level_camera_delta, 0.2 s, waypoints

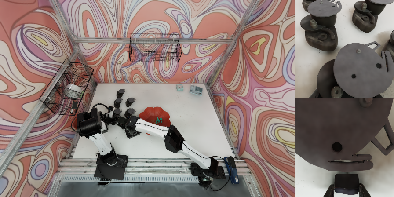R -106 879 344, -5 99 14, 92 -1 39, 30. L -270 880 507, 32 52 79, 93 -2 -36, 56. Camera 895, 0 79 61, 100 0 0

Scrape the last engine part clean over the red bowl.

R501501499499500500520 L501500500499500500531
